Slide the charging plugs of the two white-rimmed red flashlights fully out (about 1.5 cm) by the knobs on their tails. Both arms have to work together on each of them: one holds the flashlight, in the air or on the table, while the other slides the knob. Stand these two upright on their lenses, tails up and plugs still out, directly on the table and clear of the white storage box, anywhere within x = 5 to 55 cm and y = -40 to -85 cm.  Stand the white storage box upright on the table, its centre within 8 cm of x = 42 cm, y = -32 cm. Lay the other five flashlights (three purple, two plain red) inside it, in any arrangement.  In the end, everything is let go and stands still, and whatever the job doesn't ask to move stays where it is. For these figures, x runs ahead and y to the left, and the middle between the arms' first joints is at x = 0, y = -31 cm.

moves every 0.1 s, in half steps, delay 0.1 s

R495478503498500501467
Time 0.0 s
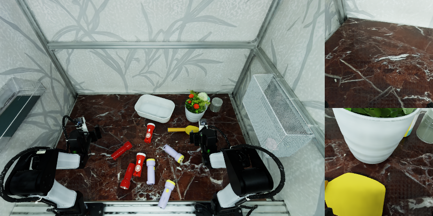C550 R552702378503545589599487503093 L395695379479534592597497523093

R489456505498500504467
R462456518495502510482
R435460532494504518500
R430486531488504519500
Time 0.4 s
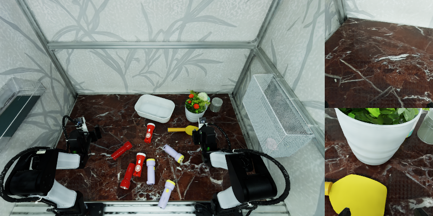C550 R549698380502548588599489504060 L395695379479534592597497523093

R431508521481510519500
R434518515478514518500
R425512515480514517500
R423506512482514516500
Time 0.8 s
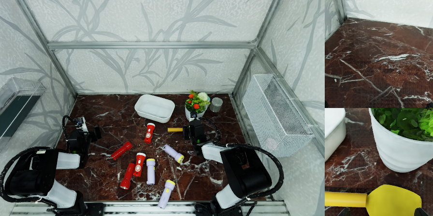C550 R536699383497555584600498505060 L395695379479534592597497523093

R424506506482516516500
R427506503482516513500
R425506496484518512500
R425506492485518509500
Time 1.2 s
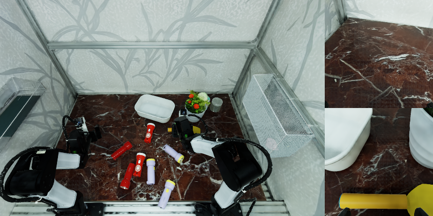C550 R521700385495561579600505502060 L395695379479534592597497523093

R428504490486518508500
R428504485488518507500
R430502482489520505500
R431502479489518505500
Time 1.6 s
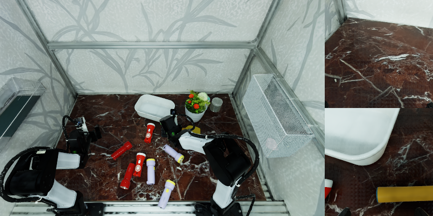C550 R507700383495567574600510498060 L395695379479534592597497523093

R431498475490518504500
R435498470492518502500
R439498469493518500500
R463500478496516498500
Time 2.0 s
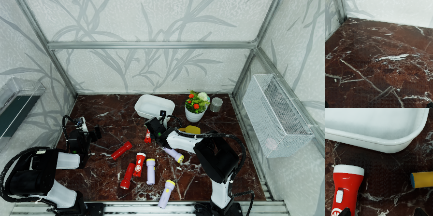C550 R493700379496570571599512494060 L395695379479534592597497523093

R474500481498516497500
R481498481500516496500
R475494482501514497500
R471492483502510499500
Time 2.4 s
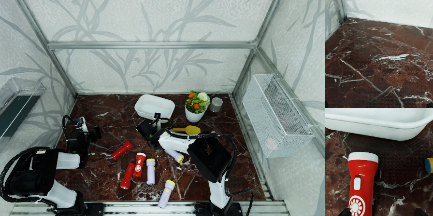C550 R488701375498572570599512490060 L395695379479534592597497523093

R481492488502510499500
R489494493502510496500
R491494494502510496500
R489494493502508496500
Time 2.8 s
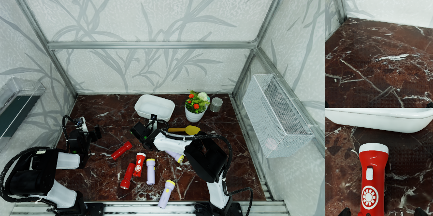C550 R483701372499572569598513488060 L395695379479534592597497523093

R489492493503506498500
R487492494503506498500
R490492495505506497500
R493492500505506497500
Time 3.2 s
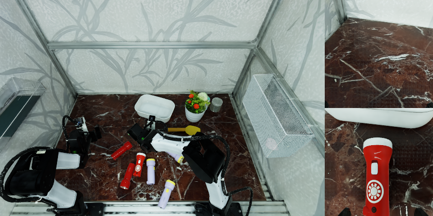C550 R481701371500573569598513487060 L395695379479534592597497523093

R498494501504506495500
R500492504504506495500
R501492506504506495500
R500492504505506497500
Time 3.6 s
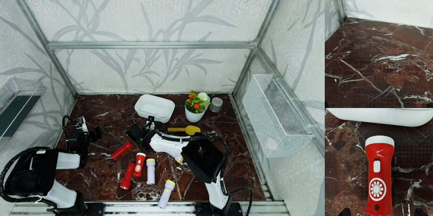C550 R480701370500573569598513486060 L395695379479534592597497523093

R502494503505504497500
R501494502
R501496502
hold
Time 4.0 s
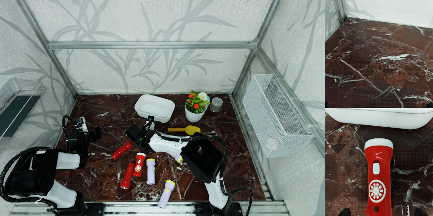C550 R480700370502572570598512485060 L395695379479534592597497523093

hold
hold
hold
R496514509
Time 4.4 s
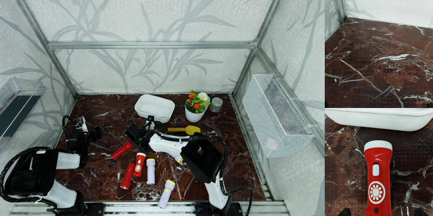C550 R480700371503571570598511485060 L395695379479534592597497523093

R494526518
R493546535
R494558551
R493542546
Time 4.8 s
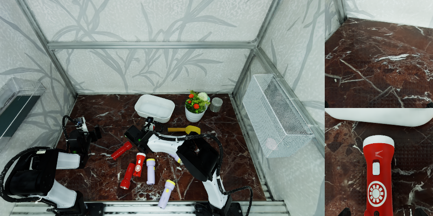C550 R479705372504572570598509484060 L395695379479534592597497523093

R494532548501498506500
R489524544502496508500
R485520544501496509500
R489524540500496507500
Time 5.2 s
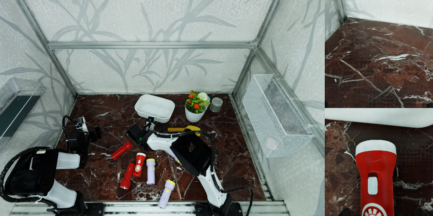C550 R480712378506571570598509483060 L395695379479534592597497523093

R493520530499496505500
R492512521499494505500
R492504514499494505494
R491500512500496507494
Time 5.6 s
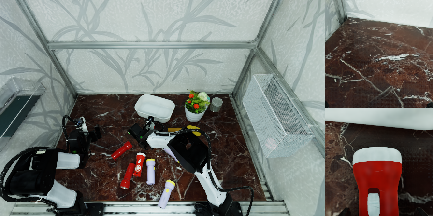C550 R479716381505571570598509483059 L395695379479534592597497523093

R493500511501496506500
R495500510500496504500
R496502509
R498502508
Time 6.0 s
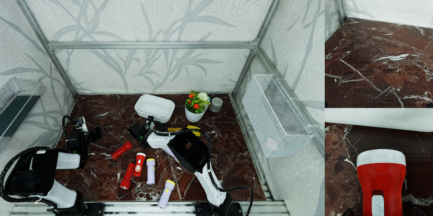C550 R479715382504571570598510484055 L395695379479534592597497523093

R500502507498498504493
R500502504499498503493
R498502501
hold
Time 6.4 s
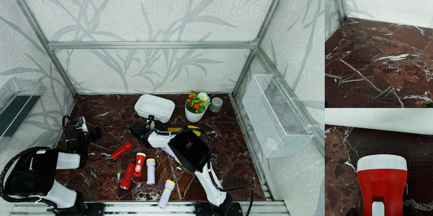C550 R479715383503571570598512485048 L395695379479534592597497523093

R501504497
R502504496
R502504496499500498494
R502504496499500498494
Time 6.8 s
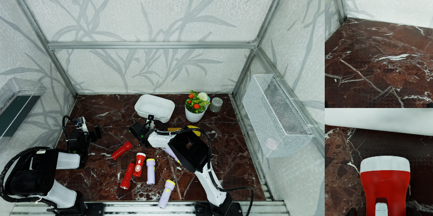C550 R478715383502571570598512485047 L395695379479534592597497523093

R502504496
R502504496
R502504496
R502504496
R503504498499500498460
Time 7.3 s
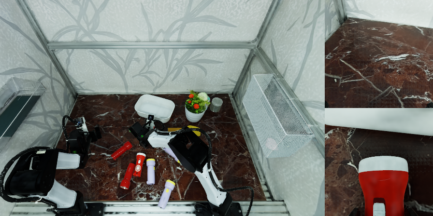C550 R478715383502571570598512485043 L395695379479534592597497523093

R503504498499502498460
R503502498499502498463
R503504498499500498463
R504504500499500498463
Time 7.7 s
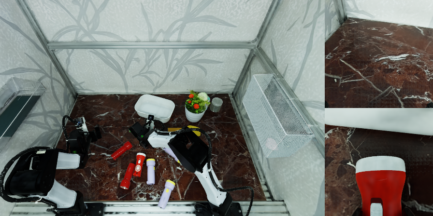C550 R478715383502571570598512485038 L395695379479534592597497523093

R503504498 L522498505499500491460
R502504496 L543498509498502482460
R503490498 L570494511498502473460
R503476498 L578484513501500467466
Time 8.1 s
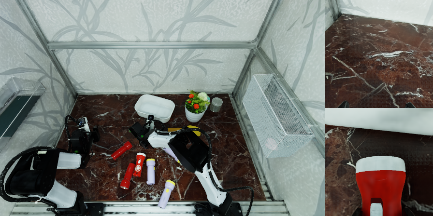C550 R478715383502571570598512485038 L400697380483537591598493521048

R503470498 L567480510502496468476
R503448498 L564476505501492467493
R503426498 L564476501498490466500
R501406497499502503490 L574474499497492464500
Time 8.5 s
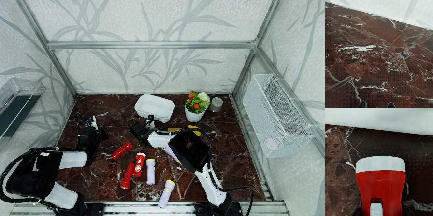C550 R479715383503572569598510485038 L414696381492540591596479518020

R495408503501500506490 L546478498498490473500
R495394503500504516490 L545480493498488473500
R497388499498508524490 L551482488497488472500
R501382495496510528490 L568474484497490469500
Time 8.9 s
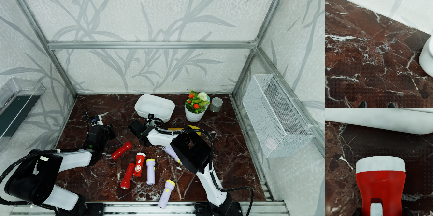C550 R481712380507576565599505484038 L425695380498544590592467519020

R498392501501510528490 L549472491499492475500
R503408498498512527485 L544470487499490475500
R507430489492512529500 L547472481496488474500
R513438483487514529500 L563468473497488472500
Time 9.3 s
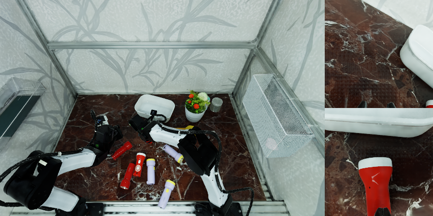C550 R483703379504579562597511479000 L436693378503546589588456520020

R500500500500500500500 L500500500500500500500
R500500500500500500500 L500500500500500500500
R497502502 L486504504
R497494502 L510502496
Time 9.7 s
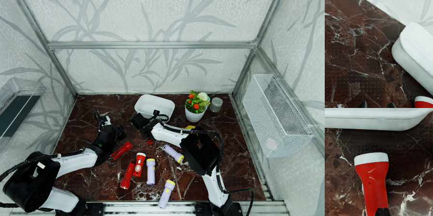C550 R484704378504582558596513476000 L440692377505547588585452520020

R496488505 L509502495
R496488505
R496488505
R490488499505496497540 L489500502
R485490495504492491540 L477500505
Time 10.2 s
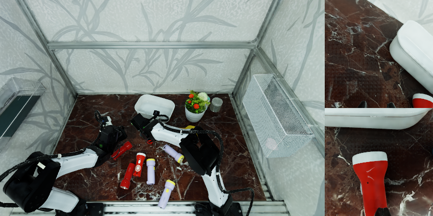C550 R485704377504582557596512476007 L441692376506547588585452519020

R482492490505488485540 L460500511
R478492487506486482522 L446500515
R478490490507484481514 L454492528492504502500
R477486493509484480500 L473482540485508502500
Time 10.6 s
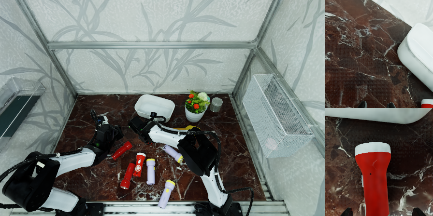C550 R483705375506581558598506481058 L435693378505549587585452522020

R483494503508490486500 L498466550473512505500
R490504511506494491500 L512464551461512505500
R495524519504498495500 L514474531449512508500
R497538525 L504488507438510510500
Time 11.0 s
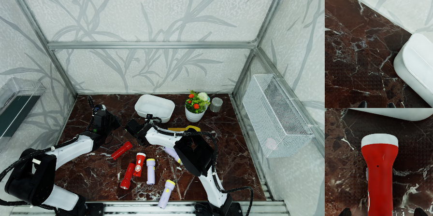C550 R481707374509580559599499487059 L435684389507555583585454523020

R495540526507500500500 L493492481434508510500
R498538527505500501500 L485490464431508509500
R501524525505500501500 L481486446431506507500
R500514523507500503500 L479482435433506506500
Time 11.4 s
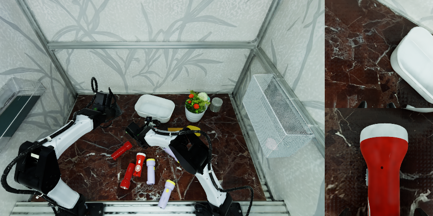C550 R480715375509580559599498488059 L436675393509573568587462530020

R500504516507500503493 L478488426438504505500
R498500513505500501493 L477492425444502504500
R499498510504502502489 L481500430454502505500
R499496510503502501492 L481502439462502502500
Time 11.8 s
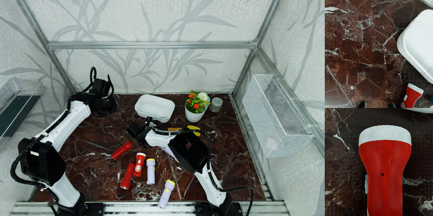C550 R480716376508580560599499488052 L435669388509586550588470536020

R501496509503502501489 L484506454472500503500
R499496510503502501492 L486508469480500503500
R499496510 L489508478487500501500
R499494510 L492506486491500501500
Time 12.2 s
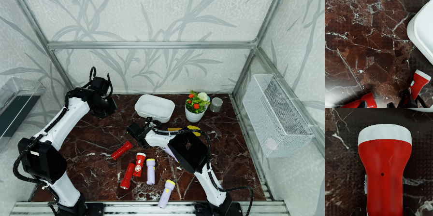C550 R480717376509580560599498488039 L434668382508591540589475539020

R498492508 L492502491494500501500
R495490508 L491502494
R496492505504500502461 L492500495
R497494502503500501461 L495500499
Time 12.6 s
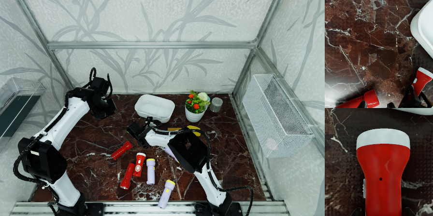C550 R481716377509579560599498487035 L433669381508592538589476539020

R498498501501500502469
R500498500500500500469
R500498500500500500469
hold
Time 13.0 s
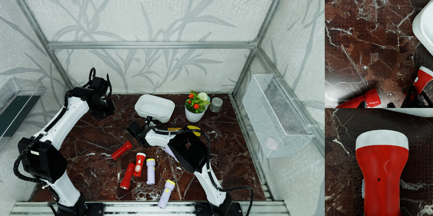C550 R480716378509579561599499487032 L433669381508593537589477540020

hold
R500480500
R500462500
R499432498
R501408497502498499490
R503406493
R510396475505496492490
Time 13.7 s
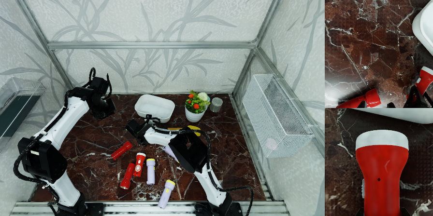C550 R480712378510580560599497487032 L433669381508593537589477539020

R516392457506494482490
R522396447506494475490
R522400433509490469490
R532406426510488463490
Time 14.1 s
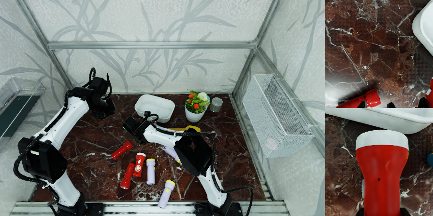C550 R481701374515578561599490489032 L433669381508593537589477539020

R535420439509492469490
R542422439511490465490
R549422438513490459490
R543434448512490467490
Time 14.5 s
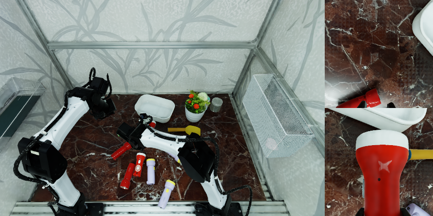C550 R483691365522572565597475494032 L433669381508593537589477539020

R535450462498464447490
R532468483483440426490
R527476491471420407490
R523480491465408397490
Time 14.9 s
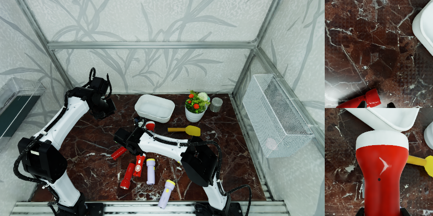C550 R485686360526568569587453513032 L433669381508593537589477539020

R521480492461402395490
R519480493460400393490
R516480492459400391490
R516480492459398391490
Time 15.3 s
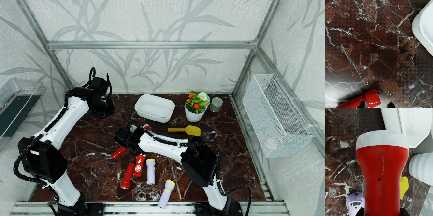C550 R485687360527568568540428556032 L433669381508593537589477539020

R516478495459398391490
R511478495458398392490
R511478495457398391490 L523496491499506498500
R511480495457398391490 L544492485497512499500
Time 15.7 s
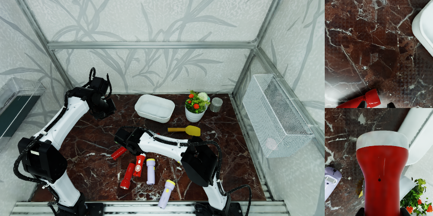C550 R486686359528568568472438573032 L433669381508593537589477539020

R511486495460404396490 L569488474497520499500
R513492494460408400490 L585486462496526500500
R513492494467424415490 L574492460493522500500
R521488480481446430490 L567492457491522501500
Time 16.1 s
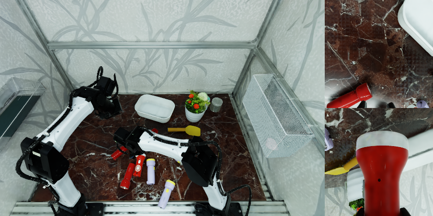C550 R486685360527568568421476556032 L443666379512592537592475530020

R526484465493462443490 L567494452491522501500
R532484457500474451490 L568494449490524504500
R535484446503478456490 L571492440490526504500
R540474447507482458490 L570490438490526504500
